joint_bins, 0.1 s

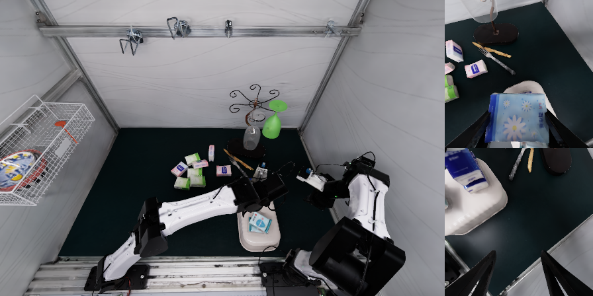R joints -39 80 66 -69 -27 -94, 244 -406 164, 35 28 -89, 80 -58 14, 70. L joints -72 134 131 -57 -30 -42, 262 -200 170, 61 -25 -75, -37 -93 1, 64. Camera -55 -60 793, 64 -1 -77, -2 -100 0

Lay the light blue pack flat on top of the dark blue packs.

128 128 128 128 128 128 202 128 126 121 133 128 128 154
